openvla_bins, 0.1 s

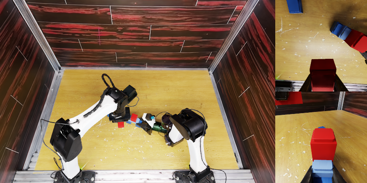R 8 179 983, -93 -19 33, 34 -78 52, 31. L -90 154 877, -4 54 84, 99 -7 9, 31. Camera 970, 3 -54 -84

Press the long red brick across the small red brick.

128 128 128 128 128 128 0 135 124 133 128 136 139 0
